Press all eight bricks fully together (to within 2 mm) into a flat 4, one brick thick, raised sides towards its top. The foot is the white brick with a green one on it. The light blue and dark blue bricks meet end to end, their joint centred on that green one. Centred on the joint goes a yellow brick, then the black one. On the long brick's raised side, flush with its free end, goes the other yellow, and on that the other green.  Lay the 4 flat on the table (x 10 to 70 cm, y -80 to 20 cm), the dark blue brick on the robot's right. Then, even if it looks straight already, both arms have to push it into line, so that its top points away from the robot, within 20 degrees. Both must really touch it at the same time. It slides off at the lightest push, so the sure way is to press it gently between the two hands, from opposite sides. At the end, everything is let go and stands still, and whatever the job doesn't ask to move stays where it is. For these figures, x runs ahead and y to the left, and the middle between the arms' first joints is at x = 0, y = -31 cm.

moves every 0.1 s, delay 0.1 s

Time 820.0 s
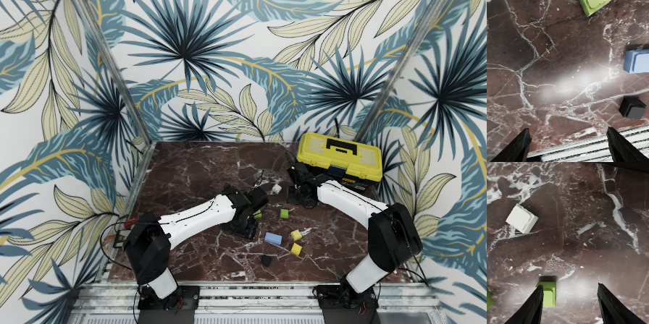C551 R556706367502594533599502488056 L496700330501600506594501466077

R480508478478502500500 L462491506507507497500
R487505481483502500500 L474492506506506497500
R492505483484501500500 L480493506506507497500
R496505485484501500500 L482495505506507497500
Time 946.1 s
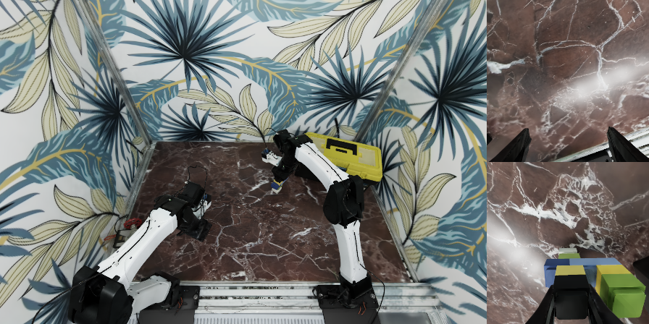C551 R541701391489599511568499574031 L458699332507599514590500456078

R500503499
R500503499
R500503499
R500503499
R500503499
R500503499
R500503499
R500503499
R500503499
R500505499
R500507499498500499490
R500508499
R500508500
R500510500498500499490
R499511500497500498490
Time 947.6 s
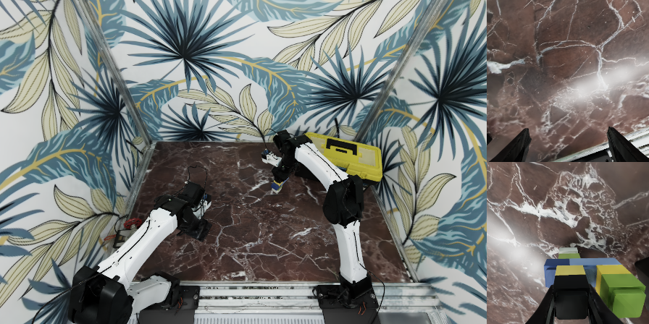C551 R541702390489599510568500574031 L458699332507599514590500456078

R500515500497500498490
R500516499496500498490
R500517499496500498490
R500517498496500498490
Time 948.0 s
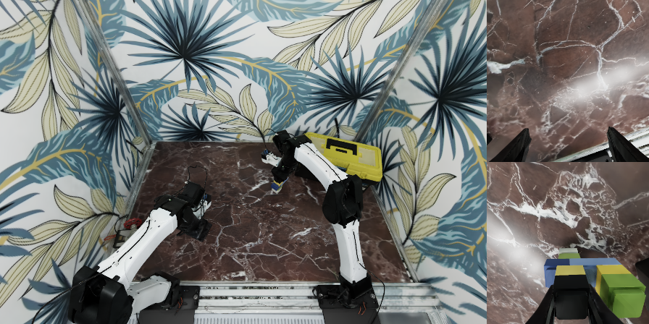C551 R541702391490599510568500574031 L458699332507599514590500456078

R500519498496500498490
R500518498496500498490
R500519498496500498490
R500513499497500498490
R500507499498500499490
R500508499
R500508499
R500508499
R500508499
R500508499
R500508499
R500508499
R500508499
R500507499
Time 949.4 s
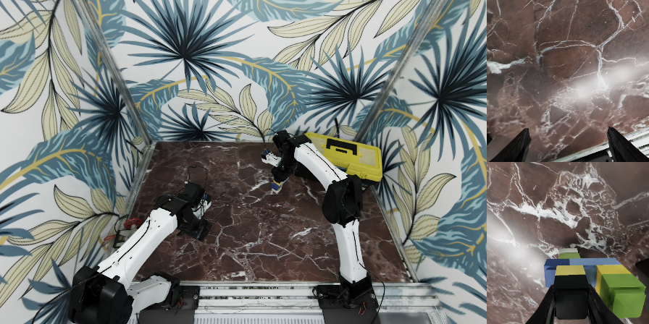C551 R541702391490599509568500574031 L458699332507599514590500456078

R500507499
R500507499
R500507499
R500507499
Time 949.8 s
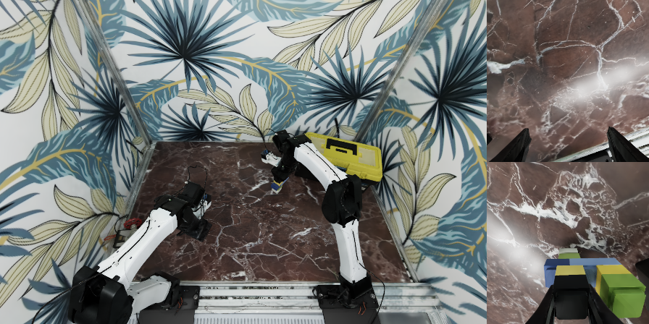C551 R541702391490599509568500574031 L458699332507599514590500456078

R500498499501500500490
R500490500503500501490
R500489500503500501490
R500488500503500501490
R500491499
R500493499502500501490
R500493499
R500493499
R500493499
R500493499
R500493499
R500493499
R500493499
